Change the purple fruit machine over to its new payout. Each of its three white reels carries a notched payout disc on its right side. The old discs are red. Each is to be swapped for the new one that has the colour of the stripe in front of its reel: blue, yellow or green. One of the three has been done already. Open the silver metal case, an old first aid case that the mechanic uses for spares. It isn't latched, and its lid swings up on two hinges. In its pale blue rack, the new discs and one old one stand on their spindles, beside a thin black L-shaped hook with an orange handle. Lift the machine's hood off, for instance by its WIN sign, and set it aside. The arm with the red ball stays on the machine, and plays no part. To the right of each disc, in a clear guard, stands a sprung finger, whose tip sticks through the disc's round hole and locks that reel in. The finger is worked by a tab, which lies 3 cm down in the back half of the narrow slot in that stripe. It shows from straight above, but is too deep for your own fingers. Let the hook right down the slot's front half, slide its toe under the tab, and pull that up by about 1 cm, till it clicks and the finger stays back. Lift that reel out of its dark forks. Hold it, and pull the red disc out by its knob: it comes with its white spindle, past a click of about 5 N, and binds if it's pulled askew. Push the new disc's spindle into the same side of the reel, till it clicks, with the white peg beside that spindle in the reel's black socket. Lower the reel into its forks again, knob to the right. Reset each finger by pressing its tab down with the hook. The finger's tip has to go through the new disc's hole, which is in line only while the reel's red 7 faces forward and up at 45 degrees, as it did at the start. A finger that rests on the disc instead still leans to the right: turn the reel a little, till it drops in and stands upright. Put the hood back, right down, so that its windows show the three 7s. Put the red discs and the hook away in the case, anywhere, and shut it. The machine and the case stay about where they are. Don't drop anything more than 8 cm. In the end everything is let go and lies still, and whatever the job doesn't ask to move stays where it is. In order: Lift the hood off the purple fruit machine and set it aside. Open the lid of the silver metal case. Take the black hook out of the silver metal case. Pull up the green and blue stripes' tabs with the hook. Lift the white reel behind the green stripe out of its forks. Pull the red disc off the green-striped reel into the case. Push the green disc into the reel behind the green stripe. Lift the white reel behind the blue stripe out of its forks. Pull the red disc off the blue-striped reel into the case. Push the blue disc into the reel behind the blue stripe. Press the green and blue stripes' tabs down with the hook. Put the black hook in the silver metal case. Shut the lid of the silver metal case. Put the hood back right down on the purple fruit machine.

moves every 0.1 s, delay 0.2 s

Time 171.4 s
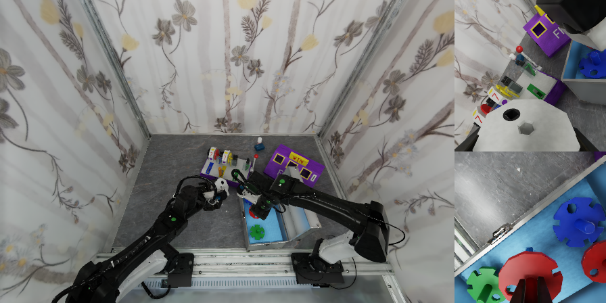C551 R536694322483598511556500583012 L497681341566533567539560431075

R497514502497500496490
R497513502
R498514501500500498490
R498516501
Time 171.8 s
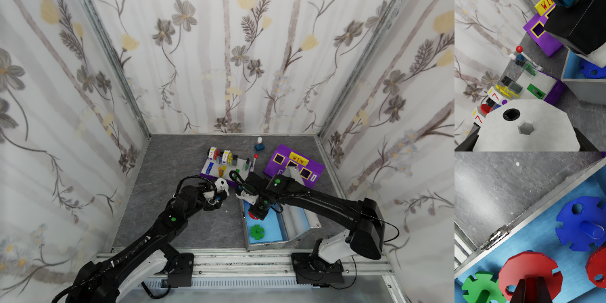C551 R535696322486599509556500583012 L497681341566533567539560431075

R499517500501500499490
R500516500502500500490
R500515500
R500509500
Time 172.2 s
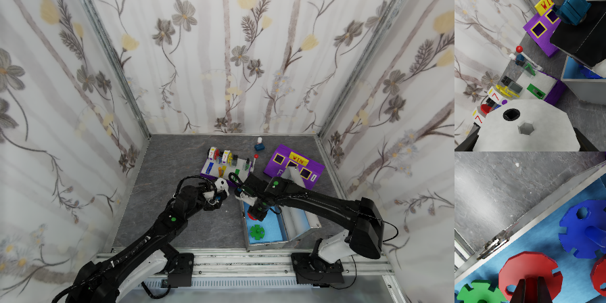C551 R535700322486598510555499583012 L497681341566533567539560431075

R500504500
hold
hold
hold
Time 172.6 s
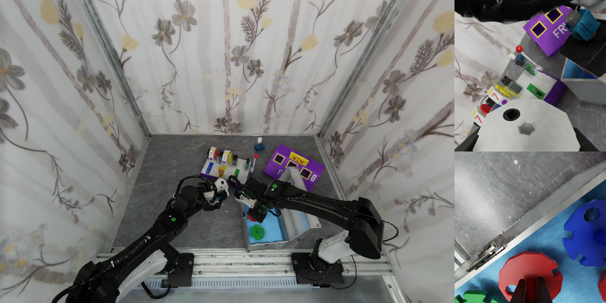C551 R535702322486598511555499583012 L497681341566534567539560431075

R500501500501500500518
R500500500501500500518
R500500501501500500515
hold
hold
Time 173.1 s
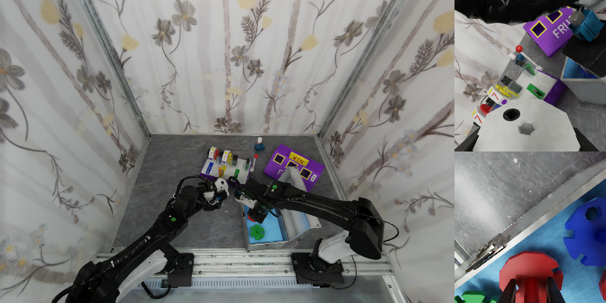C551 R535703322486598512555498583028 L497681341566534567539560431075

hold
R499489501
R499479501
R500471493498501499500
R500466485497501498500
R503476473494502494500
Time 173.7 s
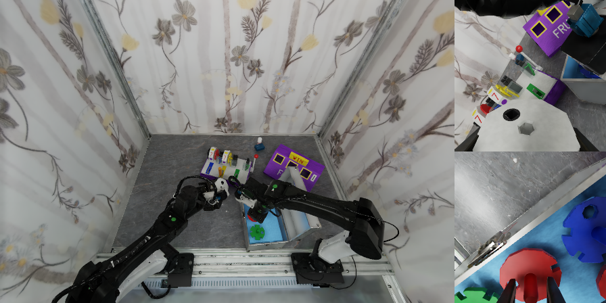C551 R535701322486598512555498583029 L497681341566534567539560431075

R507487467492503492500
R510496468492504490500
R510499474493504491500
R507498480494504493500
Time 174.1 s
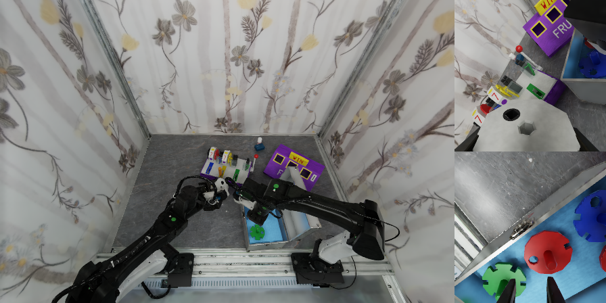C551 R534694315489599508555499583029 L497681341566534567539560431075

R504497488495503495500
R502497490496503496500
R501498489496502496500
R501499488495501496500
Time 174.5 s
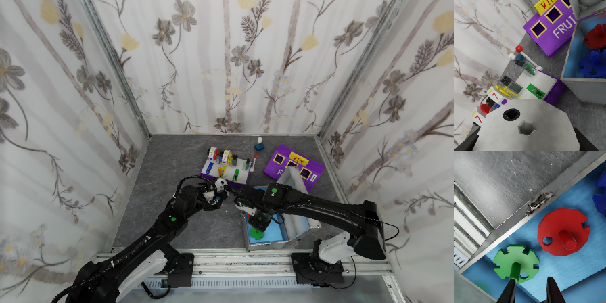C551 R536693309495600505558499581029 L497681341566534567539560431075

R501500487495501496500
R500500488495502496500
R500500488495501496500
R499500491496501496500
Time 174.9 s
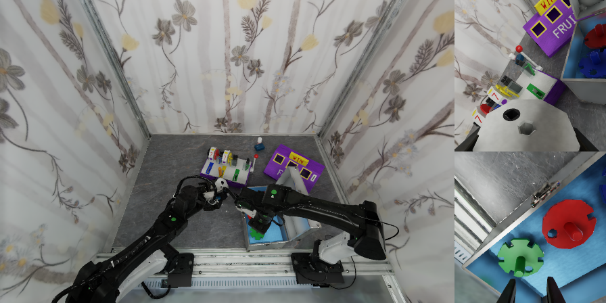C551 R537693306497600503559499581029 L497681341566534567539560431075

R500500494496501497500
R499500496497501497500
R499500496497500498500
R499500497497500498500
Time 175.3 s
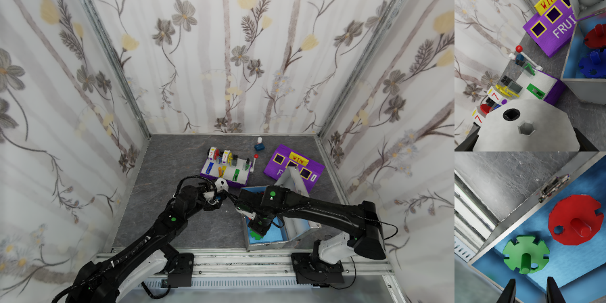C551 R536693305498600503559499580029 L497681341566534567539560431075

R499500497497500498500
R499501497497500498500
R500501498
hold
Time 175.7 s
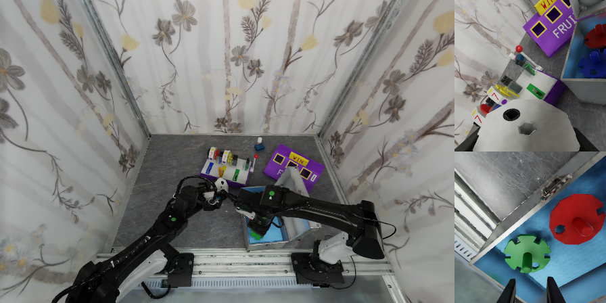C551 R536693305499600501560500580029 L497681341566534567539560431075

hold
hold
hold
hold
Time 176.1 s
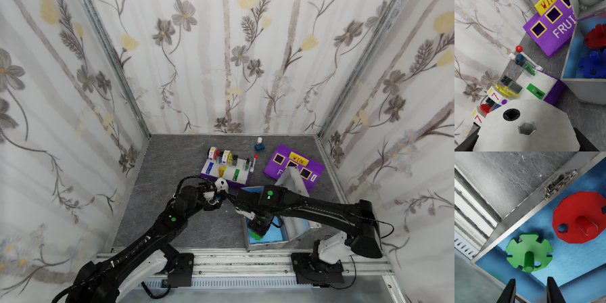C551 R536693304500600499560500580029 L497681341566534567539560431075

R500507499
R501514499501500501500
R501514498
R502517498
R499514499501500503500
R499512499501500503500
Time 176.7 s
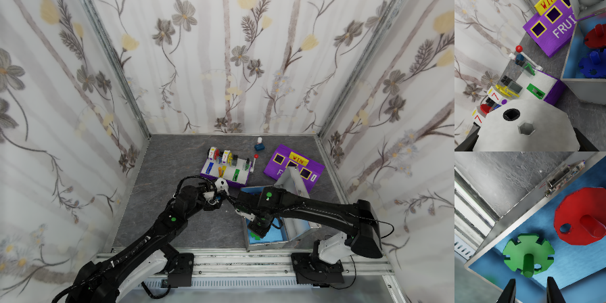C551 R537696303502600499559500580029 L497681341566534567539560431075

R500511499501500503500
R499509500502500503500
R499508500502500503500
R499508500501500503500
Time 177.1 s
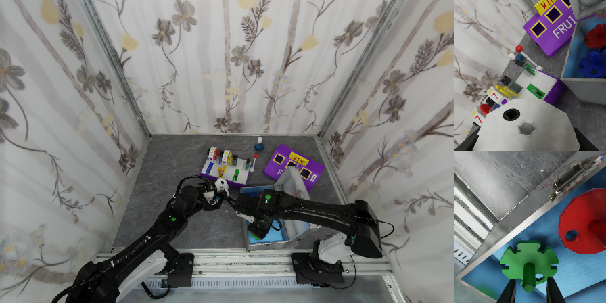C551 R537700303502600499560500580029 L497681341566534567539560431075

R499508500
R501508500
R501506499
R501504500
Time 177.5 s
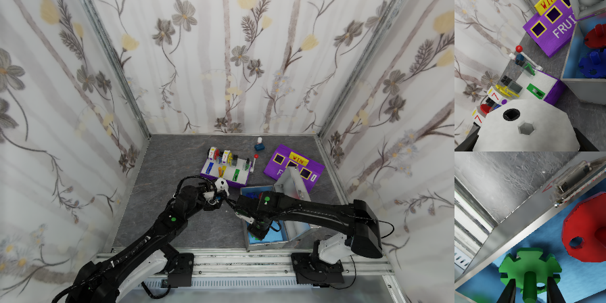C551 R537702303501600499559500580029 L497681341566534567539560431075

R501502500
hold
R502502499
R502502499
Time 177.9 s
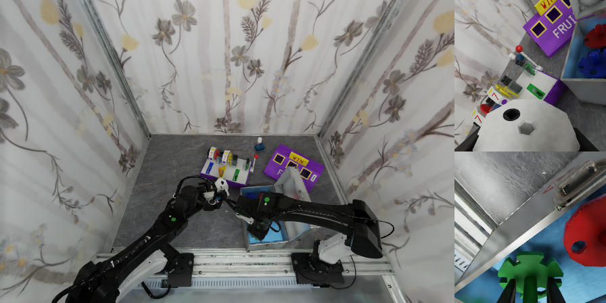C551 R537703303500600499560501580029 L497681341566534567539560431075

hold
hold
hold
R500500500501500500471
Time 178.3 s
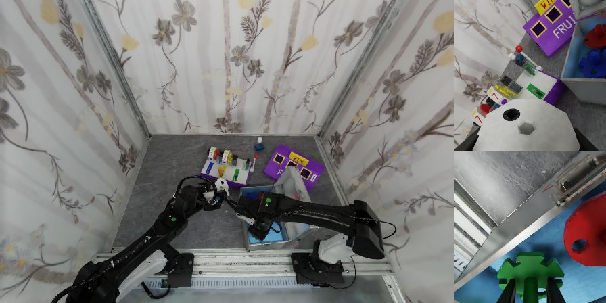C551 R537703303499600499560501580029 L497681341566534567539560431075

R500500500500500500471
R500500500500500499488
R500501500500500499488
R500500500500500499488
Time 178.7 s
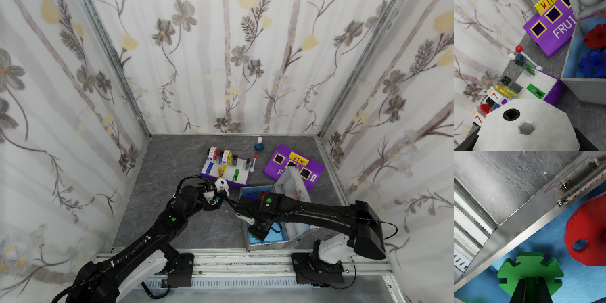C551 R537703303498600499559501580012 L497681341566534567539560431075

R500493500
R500486500
R499478500
R499473500
R499465500501500502490
R501459499501500503490
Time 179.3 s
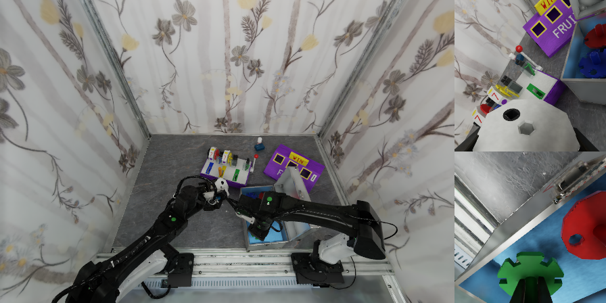C551 R537700303499600500560501580012 L497681341566534567539560431075

R499451503501504507490
R499446505500508510490
R498457509497514511490
R497470512494518511490
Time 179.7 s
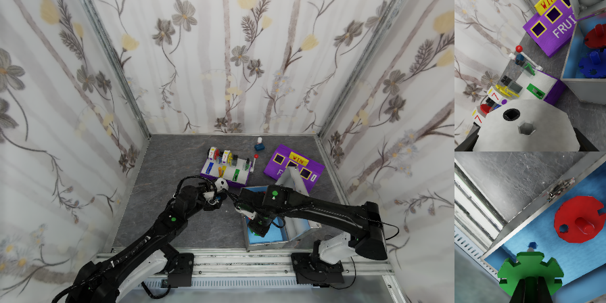C551 R534686304492600502561504580012 L497681341566534567539560431075

R495483514492521511490
R491486513492521512490
R486485514493522514490
R482483516494522516490
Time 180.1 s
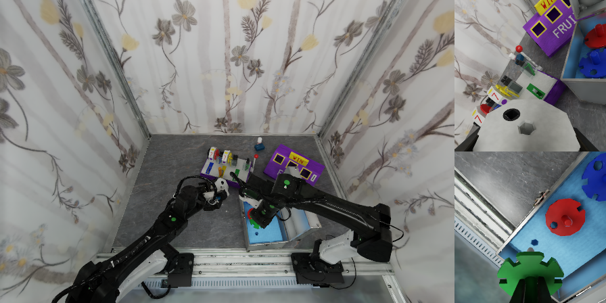C551 R535680308483599498574514566012 L497681341566534567539560431075

R480481518494523517490
R480479520494523518490
R480478520495523518490
R480477520495523519490
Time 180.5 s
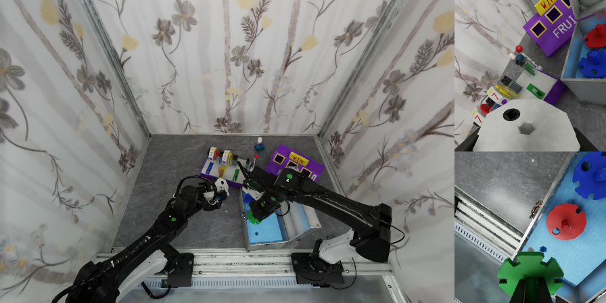C551 R532679311474596496584525548012 L497681341566534567539560431075

R479477520496523519490
R480478521496523519490
R480479521495523518490
R481482521494523518490
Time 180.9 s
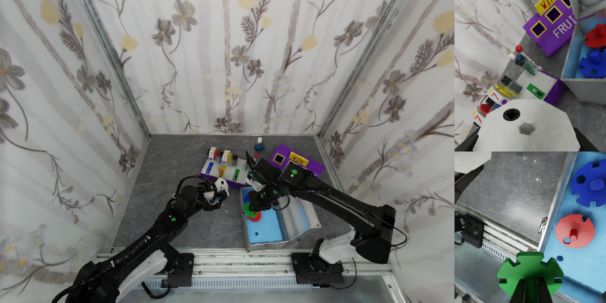C551 R527675317459591499588540524012 L497681341566534567539560431075

R482484521494523517490
R483484521494523517490
R482481522495523517490
R482480523495524518490
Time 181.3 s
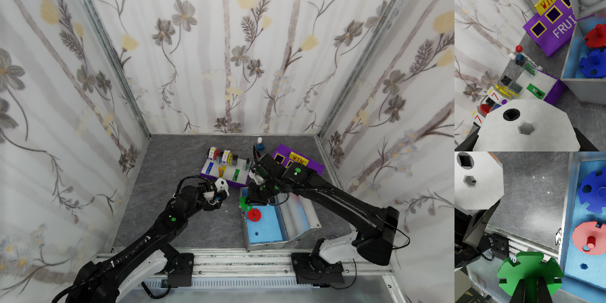C551 R524673321448585503586552500012 L497681341566534567539560431075

R483480524496524518490
R484480525496524518490
R483479526496524518490
R482479527496524518490
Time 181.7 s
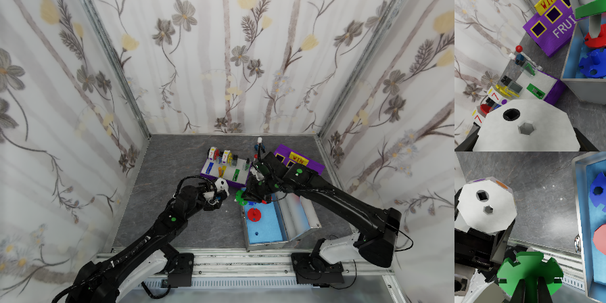C551 R520670326440579511576561477012 L497681341566534567539560431075

R482483526498521516490
R483486524499518514490
R484488522501515512490
R486491519502510509490
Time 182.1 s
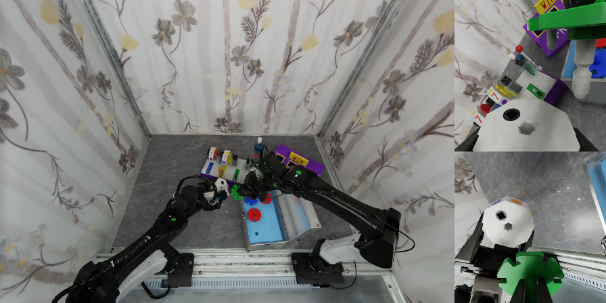C551 R515668330434573518562567459012 L497681341566534567539560431075

R488494517503507506490
R488498515503505505490
R487501514503504503490
R487503513503503503490
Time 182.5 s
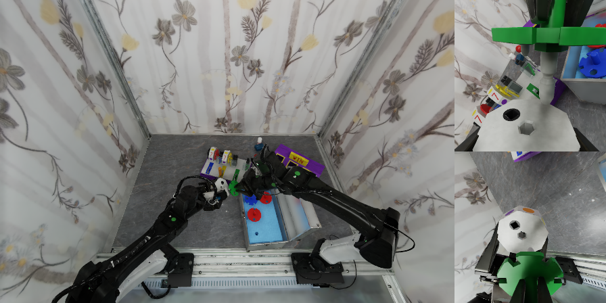C551 R513667333431569522555570454012 L497681341566534567539560431075

R489501511503502502490
R492499510504501502490
R493498509504501502490
R494497509504501502490
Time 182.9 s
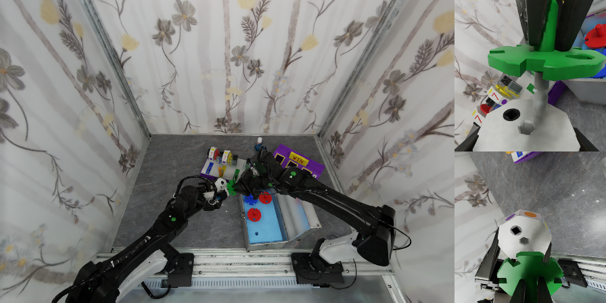C551 R512669334431569523554569452012 L497681341566534567539560431075

R494497508504501502490
R494498508504501502490
R495498507503501502490
R497499505
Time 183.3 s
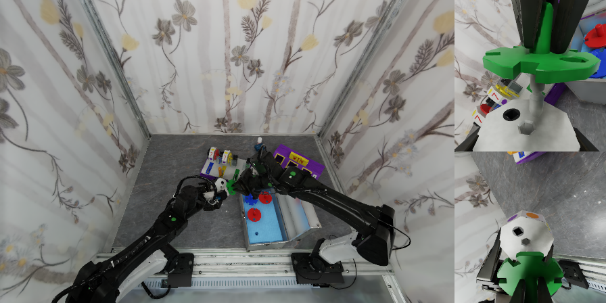C551 R511669335431568524553570453012 L497681341566534567539560431075

R499499503
hold
hold
hold
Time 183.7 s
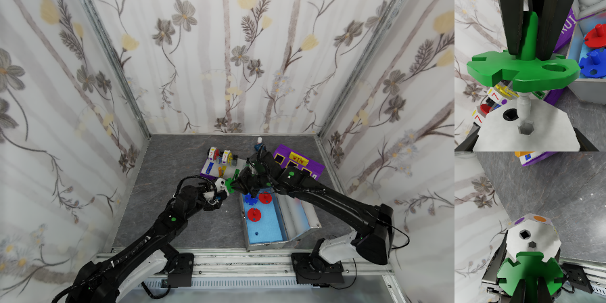C551 R510668336430566526552572454012 L497681341566534567539560431075

hold
L500498500500500501490
L500498501501500503490
L500496502501500504490
L501494503502500504490
L501492503502500503490
L502491503
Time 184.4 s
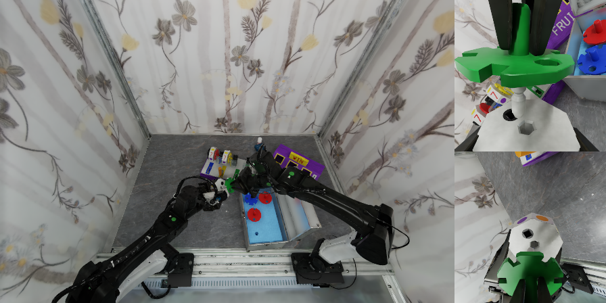C551 R510668336430566526551572454012 L496682341565536567537562430075

L502492502
L502492501
L502492501
L502492501
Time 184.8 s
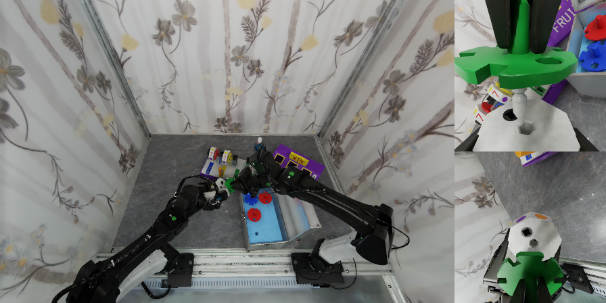C551 R510668336430566526551572454012 L496682342564537567536563431075

L502492501
L502495500
hold
hold
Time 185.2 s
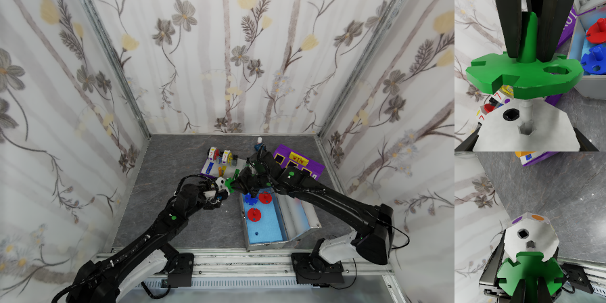C551 R510668336430566526551572454012 L497680342565535567536564432075

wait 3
L501499500
L502498500
L503497499
L504496499
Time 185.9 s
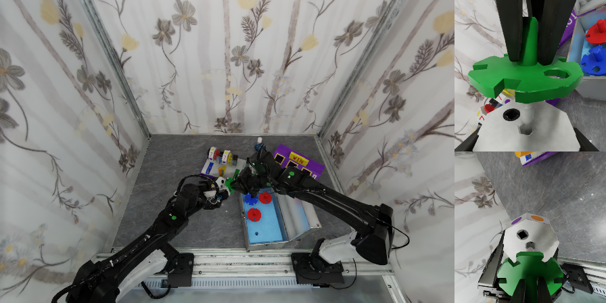C551 R510668336430567526552572454012 L497680342565536567536564432075

L504496499
L504496499
L503497499
L503497499
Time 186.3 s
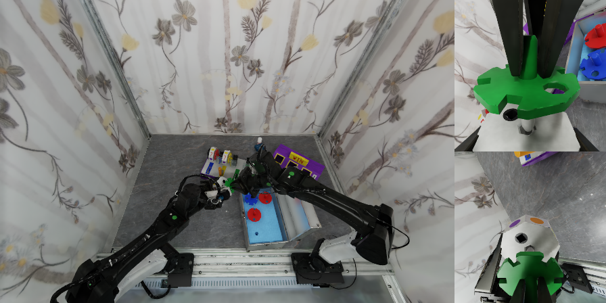C551 R510668336430567526552572454012 L499678341565535567535564432075

R499501500 L503497499499498499490
L503496499499497499490
R499502501 L504495499499497499490
R498502501 L504494500499498498490
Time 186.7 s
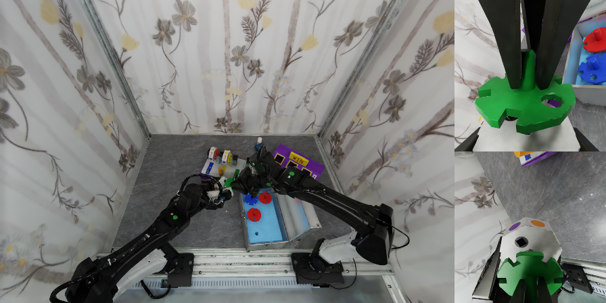C551 R510668336430567526552572454012 L500677340565536567535564432075

R498503501 L504493500
R497503502 L505491500500499497490
R496504502 L507486499501500496490
R496505502500500499490 L509482499503500495490
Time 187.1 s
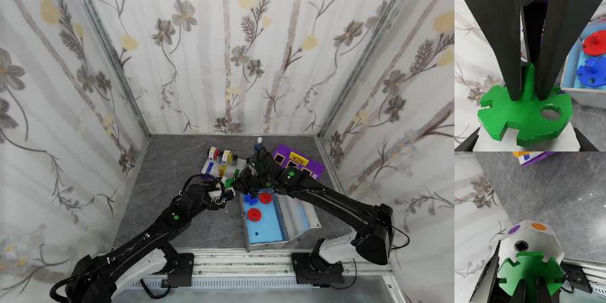C551 R510669336430567526552572454012 L501677340564537567535564432075

R496505502 L508482499503501495490
R496506502 L508482499503501494490
R497506502 L506481500503501494490
R498506502 L507479500504501493490
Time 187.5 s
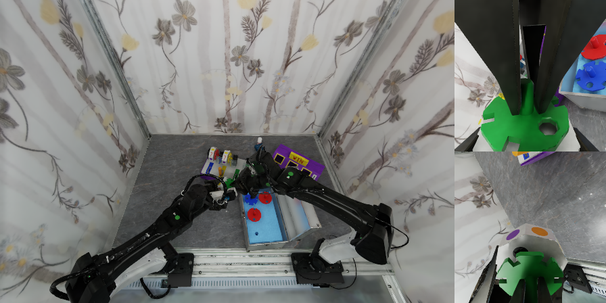C551 R509669336430567525552572454012 L503675339564536567535564432075

R498507502 L507480500504501493490
R499508502499501498490 L507480500504502493490
R499510501 L508477500505503492490
R499510501499501497490 L508476499505503492490
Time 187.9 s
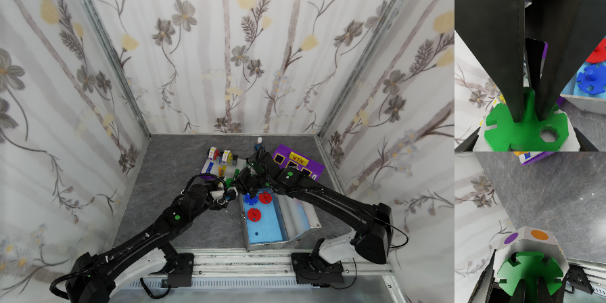C551 R509669336430566525552572454012 L503674339565535568536564432075

R499510501499501497490 L508476499505503492490
R499510501 L508476499505503492490
R499510501 L508476499505503492490
R499509501 L508476499505503492490
R499509501 L508476500505503492490
R499509501 L508476500505503492490
R499508502 L508476500505503492490
R499508501 L508476500506503492490
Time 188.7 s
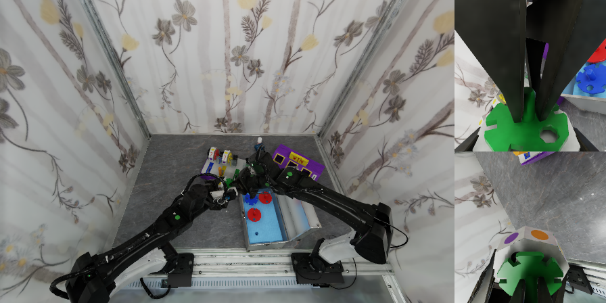C551 R509669336430567525552572454012 L503674339565536567536564432075

R499507501 L506481500505502494490
R500505502500501498490 L504485501504501495490
R500504502 L503488502503501496490
R500504502 L503488502503501496490
R499503502 L502491502502500497490
R500502502500501499490 L501494502502500498490
R500501502 L499497502501499499490
R500500502 L498499503501498500490
L498499503
L498499503
L498499503
L498499503
L498499502
L499500502
hold
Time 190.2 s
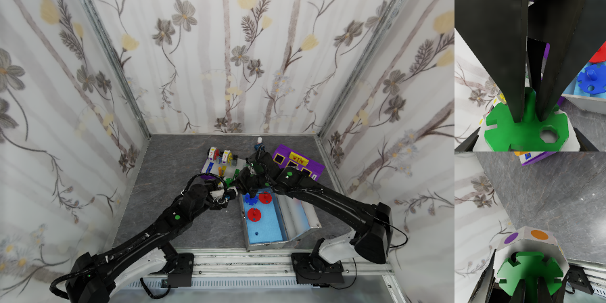C551 R509669337430566526552572454012 L503674339564536568537564432075

hold
R501502500
R501502499
R501502499
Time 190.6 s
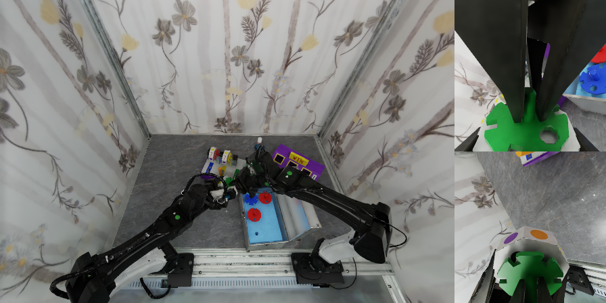C551 R509669337430567526552572454012 L503674340564535569537564433075

R501502499500500500520
R501502499500500500520
R501502499500500500516
L500502499
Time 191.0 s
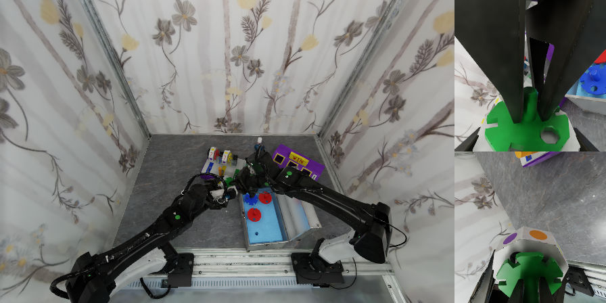C551 R509669337431567527552572454022 L503674340563535569538564433075

R499500498 L500503499
R499500498 L500503499
R507492495 L500503499
R515484492 L500502499
R526477489503496498500 L500502499
R534470488506494496500 L499504499
